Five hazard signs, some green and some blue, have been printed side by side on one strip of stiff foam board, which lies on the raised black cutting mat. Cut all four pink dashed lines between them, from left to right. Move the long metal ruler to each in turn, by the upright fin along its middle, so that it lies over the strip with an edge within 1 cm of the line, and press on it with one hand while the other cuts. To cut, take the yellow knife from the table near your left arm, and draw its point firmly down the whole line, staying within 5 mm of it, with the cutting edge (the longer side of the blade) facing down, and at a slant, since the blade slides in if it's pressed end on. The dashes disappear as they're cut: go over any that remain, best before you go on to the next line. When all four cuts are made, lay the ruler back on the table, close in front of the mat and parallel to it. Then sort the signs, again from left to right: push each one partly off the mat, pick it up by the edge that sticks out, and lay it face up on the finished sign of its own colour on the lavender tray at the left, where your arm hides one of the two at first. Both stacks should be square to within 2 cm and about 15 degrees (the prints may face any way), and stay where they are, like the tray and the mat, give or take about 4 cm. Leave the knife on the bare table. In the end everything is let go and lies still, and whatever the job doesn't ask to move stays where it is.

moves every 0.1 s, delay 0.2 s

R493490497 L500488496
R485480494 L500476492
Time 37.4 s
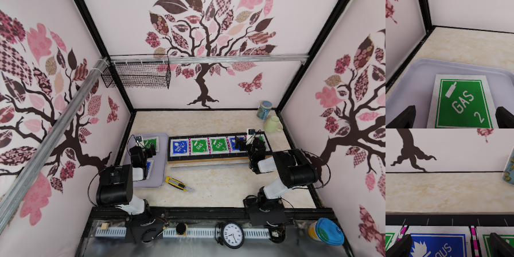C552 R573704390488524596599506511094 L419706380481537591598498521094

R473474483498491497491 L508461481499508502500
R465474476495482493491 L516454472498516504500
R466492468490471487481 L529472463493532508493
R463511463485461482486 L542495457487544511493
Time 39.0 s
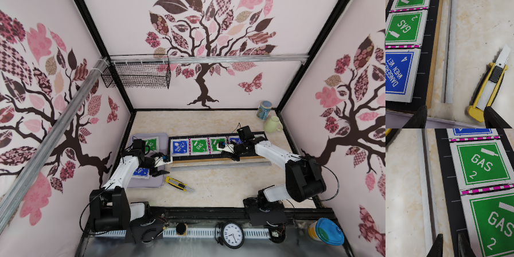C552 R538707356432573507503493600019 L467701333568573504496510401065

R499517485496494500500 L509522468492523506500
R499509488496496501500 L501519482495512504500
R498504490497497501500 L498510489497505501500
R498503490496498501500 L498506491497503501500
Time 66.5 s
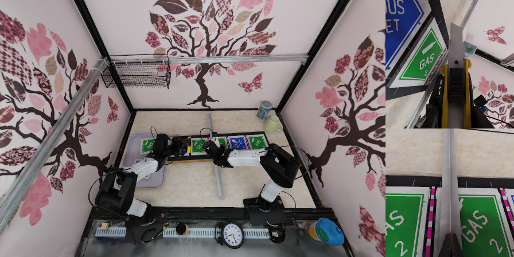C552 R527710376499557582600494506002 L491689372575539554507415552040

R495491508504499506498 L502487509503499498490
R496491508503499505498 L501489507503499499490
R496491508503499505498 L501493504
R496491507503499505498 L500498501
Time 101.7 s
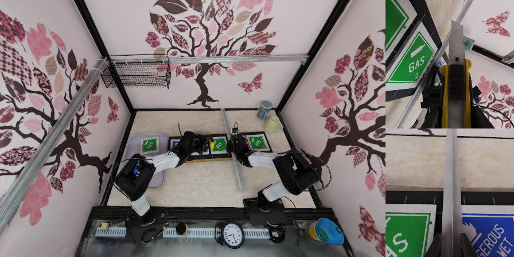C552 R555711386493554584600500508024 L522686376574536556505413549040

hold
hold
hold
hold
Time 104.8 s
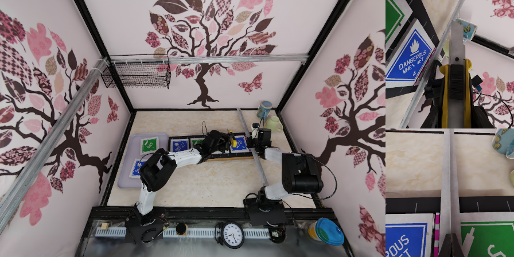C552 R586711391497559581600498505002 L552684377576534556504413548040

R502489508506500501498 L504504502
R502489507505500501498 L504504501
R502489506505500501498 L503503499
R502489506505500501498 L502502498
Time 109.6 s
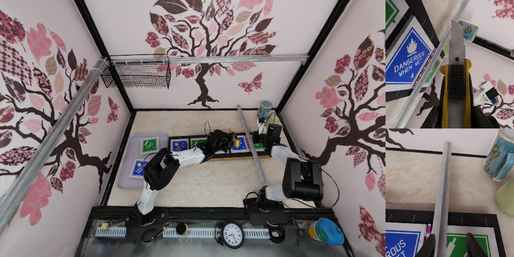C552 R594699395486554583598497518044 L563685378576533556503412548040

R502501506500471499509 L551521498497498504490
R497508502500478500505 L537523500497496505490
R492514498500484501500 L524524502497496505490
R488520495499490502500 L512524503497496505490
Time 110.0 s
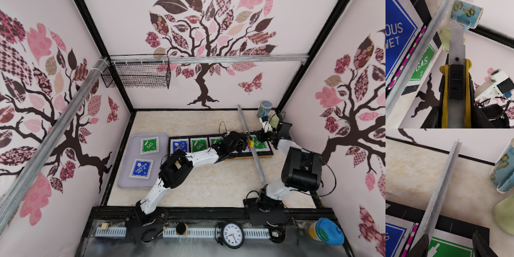C552 R599700398473554580593494536054 L580687377578531555502412547040

R491523496499493502500 L508521503497496505490
R493522497499495502500 L505518502497497504490
R494518498499496502500 L504515502498497504490
R495509498500497502500 L502513500498498503490
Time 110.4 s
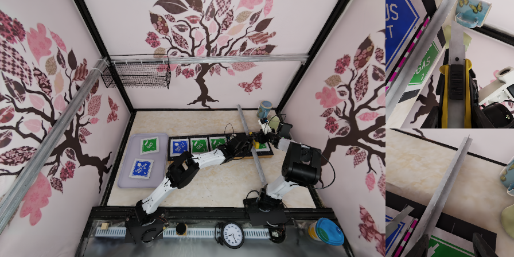C552 R597706397467555577590495542054 L585691378576533556503412548040

R496504498500497502500 L500511499498498503490
R495503498500498502500 L498510499498499503490
R495504497499498502500 L497509499498498503490
R496504497499498502500 L497509499498498503490
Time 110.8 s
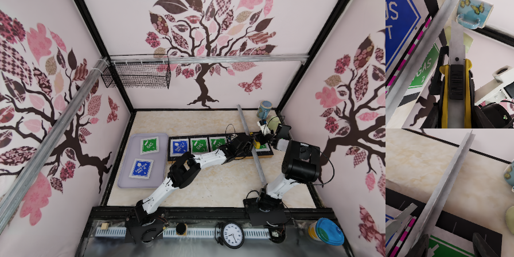C552 R597707398467554577590494543054 L586692378576533556503412548040

R496505496499498502500 L497509499498499503490
R496505497498498502500 L498508499498499503490
R497504497 L499507499
R498502498 L499505499
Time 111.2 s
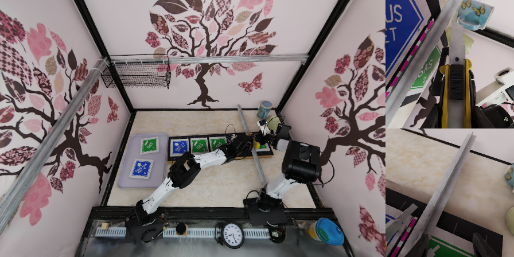C552 R596708397465554577590495544054 L585693378575535556504413549040

L500503499
hold
hold
hold
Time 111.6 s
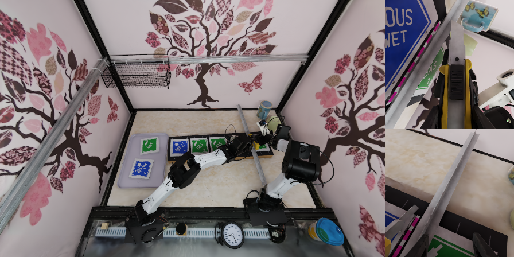C552 R596708397464554576589496545054 L585694378574536556505413550040

hold
hold
R501498501
R501498502
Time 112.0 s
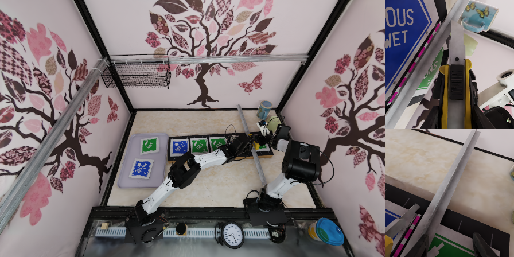C552 R596709397464555576589496545054 L585694378574537556505414550040

R501498502
R500502504
R500506506
R499510506
R501512505
R501512502501500499500
R501513498499501499500
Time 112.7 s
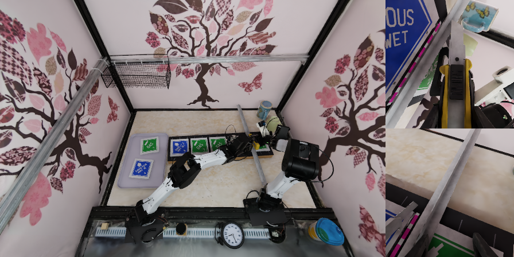C552 R596712397464555575589497545054 L585694378574537556505414550040

R500516494496501499500
R500519492494502500500
R500519492494502500500 L501504500
R500519492494502500500 L501509498
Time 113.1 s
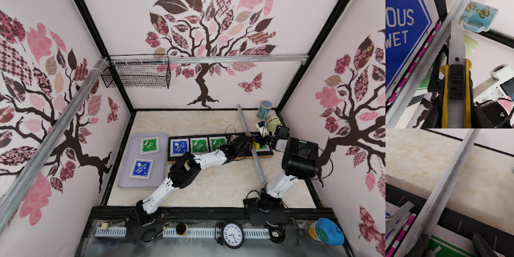C552 R596712398464555576589497545054 L585694378574537556505414550040

R500519491494502500500 L501512495
R500519491493502500500 L501513492
R500519491493502500500 L500513487
R500518491493502500500 L500513485
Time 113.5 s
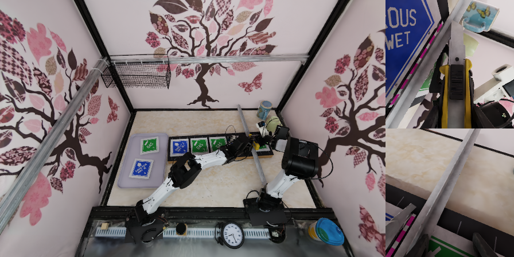C552 R596712398464554576589496545054 L586696377574536556504413550040

R500518490493502500500 L498514481498500502490
R501517491493502499500 L497513478498500503490
R501517491493502500500 L497513472497500504490
R501517491493502500500 L497512465496501504490
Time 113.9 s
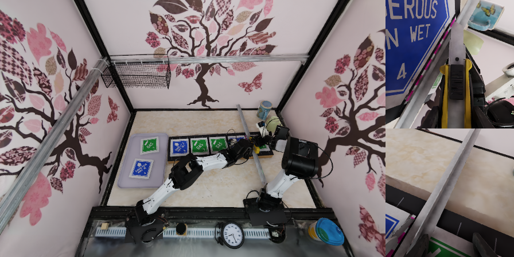C552 R596712398463553576589496545054 L586699375573535558503412548040

R501517491493502500500 L498512460494502505490
R501517490493502499500 L498513457493503505490
R501517490493502499500 L497511460494503505490
R501517490492502499500 L494511465494502505490
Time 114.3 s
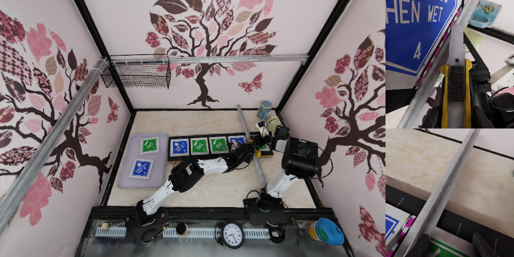C552 R596712398463553577589496545054 L587700366573534559503412547040

R501517490492502500500 L493510467495501505490
R501517490492502500500 L493510467495501505490
R501517490492502500500 L493511466495501505490
R500517490492502500500 L493510466495501504490
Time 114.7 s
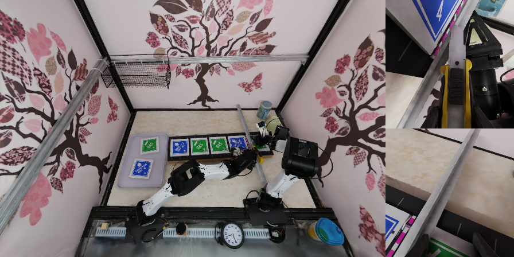C552 R596712398463553577589496545054 L588700356574535558504412547040

R500517490492502500500 L493510467495501504490
R501517490492502500500 L493510467495500504490
R501517490492502500500 L494502471496500503490
R501517490492502500500 L496496471497501501490
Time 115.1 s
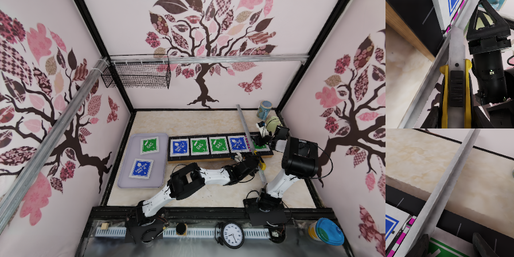C552 R596712398463553577589496545054 L588700349573534559503412547040

R501517490492502500500 L496494475497502501490
R500517490492502500500 L494488483
R500517490492502500500 L495482486497501501490
R501517490492502499500 L495475488
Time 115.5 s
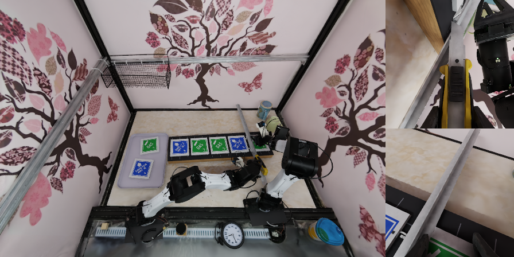C552 R596712398463553577589496545054 L589700344574534558504412548040

R500497500499500500500 L480463502
R500478509507499500500 L466451516
R500473507505499500500 L455452532
R501470505503500499500 L448460550
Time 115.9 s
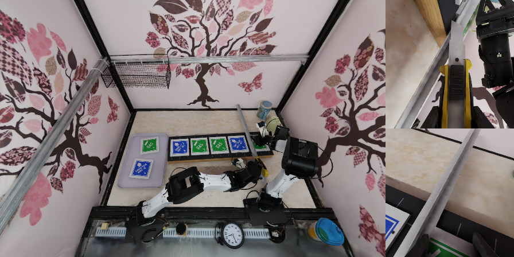C552 R596712398463553577589496545054 L586697341574538556507414550040

R501466503502500499500 L446476557
R501461503502500499500 L448489553
R502460505504500498500 L452491547501504501490
R502462506505500498500 L455483543502505499490
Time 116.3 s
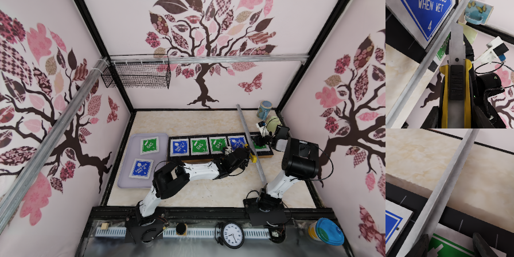C552 R596710396464557574590499545054 L567691363570540559504415552040

R501468506505499498500 L463476535504506497490
R501471507506499498500 L469472528504506496490
R501471509508499498500 L483474512504506496490
R501470511509499498500 L493477500504506497490
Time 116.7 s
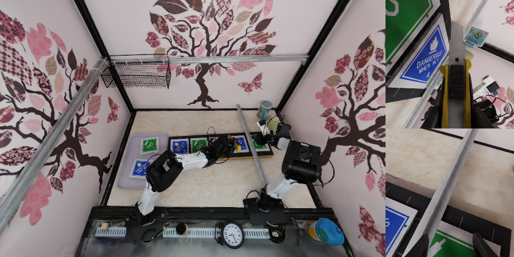C552 R596709395464559572590501544054 L555691377569541559505415553040

R502469512510499498500 L498480493503505497490
R501469512510499498500 L498481493503504497490
R501472511509498498500 L498481494503503497490
R500480508507498499500 L498480494503503497490
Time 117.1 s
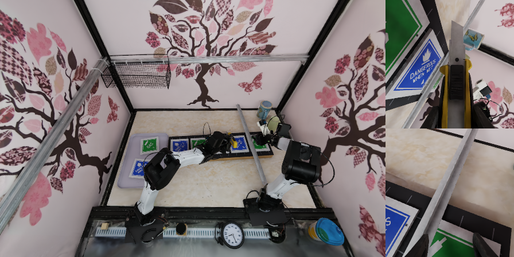C552 R596706396465558573590499544054 L553691378571540558505415552040

R499491504503499500500 L498480496503502497490
R498498501 L499485498503502498490
L500494499
L500504499
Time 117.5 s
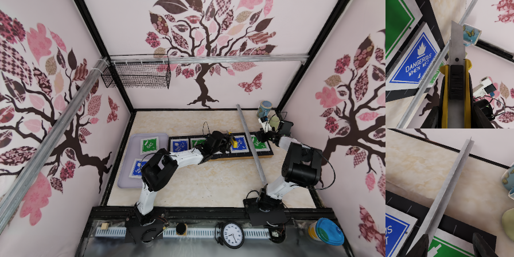C552 R597702398465555576590496544054 L553684377574536557504413550040

L499508500
L499507500
L500505501
L500505500
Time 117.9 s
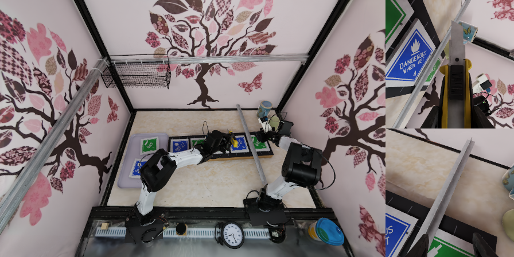C552 R596701398465554576589496544054 L553684377574536557504413549040

L500505501
L500505500
L500505500
L500505500
L500504500
R498501500499502500500 L495497491
R496501499497504500500 L489490482
R494501498495508499495 L474487464507508507490
R495502496492513499495 L463477450516516511490
R495505494490516499493 L458481443528527517490
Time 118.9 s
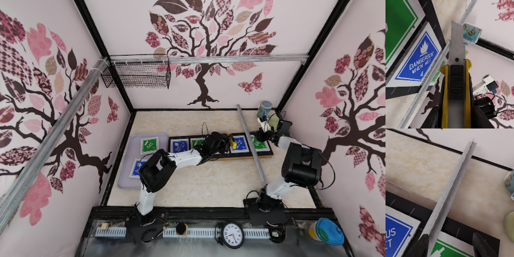C552 R594700399465554576590496544053 L550688372573540555509414551040

R497510492487518499500 L460491443536536522490
R499514490486519499494 L463508444541541527490
R500515489485519499500 L464518443542544530490
R501513489485520499494 L462521443544546531490
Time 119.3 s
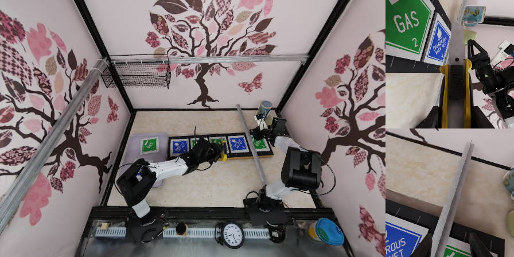C552 R589699398474559576594497535045 L536686352580543543538410519040

R501510490486520498500 L461520441544547532490
R501506492487520498494 L460521441544547532490
R502505493488520497500 L458525440544547533490
R506510494491516497500 L456530438543547534490
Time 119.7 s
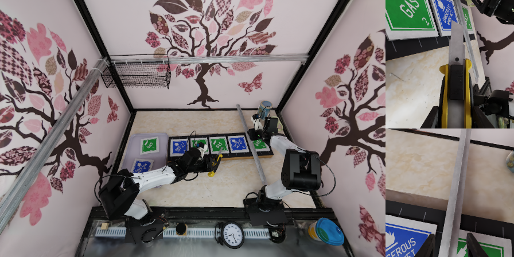C552 R585701396484568572598500522038 L524693334580554528561429463040

R509517494493512498500 L453534438542547536490
R512521494495509498500 L456540448538541533490
R510524494495507498500 L458546458535535530490
R509527494495505498500 L468551477524522522490
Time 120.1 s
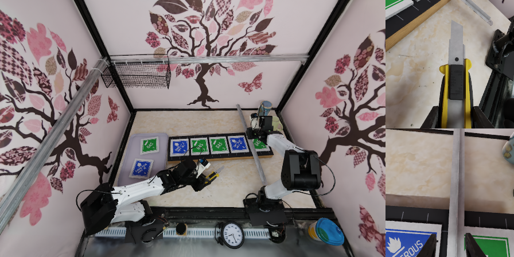C552 R584701396491571570599500512036 L512703311570569516543477413040

R507527495496504498500 L478550491515512515490
R507526496496503498500 L490539503509504507490
R507525497497503498500 L500529506506501501490
R506523497497503498488 L505517507505500497490
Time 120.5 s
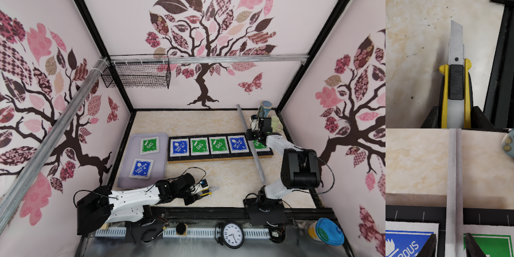C552 R585705395492572569599500511036 L503719305559579515531495405040

R506522497497503498488 L507510507504500496490
R506518496497503498493 L508503506504500496490
R506516496497503498500 L505501504502499498490
R506515495497503498500 L501501503501499499521
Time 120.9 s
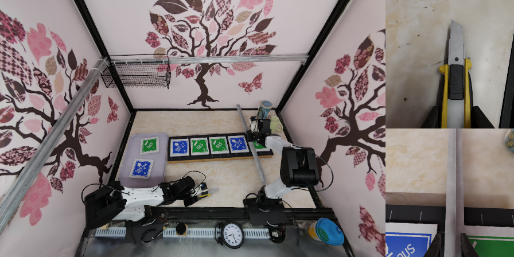C552 R585708396492572569599500511025 L504724306560578517530498405040

R506515495496503498500 L500501502501499500521
R506515494496503498500 L499502502501499500519
R506515494496503498500 L498503500
R505513495496503499500 L496504500
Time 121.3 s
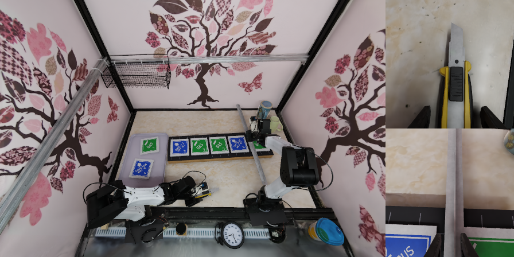C552 R585708396493572569599499510025 L505723307562576518530498405059

R504509497497502499500 L496504500
R502503499 L497493500
L498481500
L498460501
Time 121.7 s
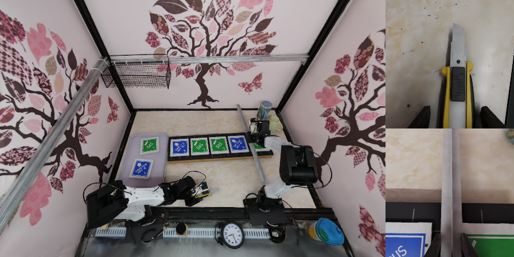C552 R586711395495574567600499508025 L505724307561577519530499405059

L501440503
L490432510499500503500
L475435516497501508500
L453448527495503516489
